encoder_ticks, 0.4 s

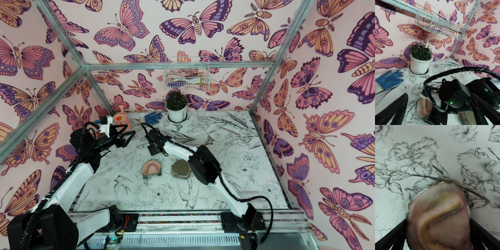R joints 52 143 119 -33 12 17, 407 146 24, 48 28 -83, 51 -86 0, 89. L joints 14 70 43 16 60 -8, 358 244 277, 69 -72 -8, -67 -68 31, 95. Camera -49 -48 798, 64 0 -77, -1 -100 -1
2637,3680,3397,1677,2189,2241,89,2209,2849,2534,2232,2726,1963,95

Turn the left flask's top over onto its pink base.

2619,3660,3481,1599,2120,2307,60,2189,2855,2506,2282,2732,2017,95
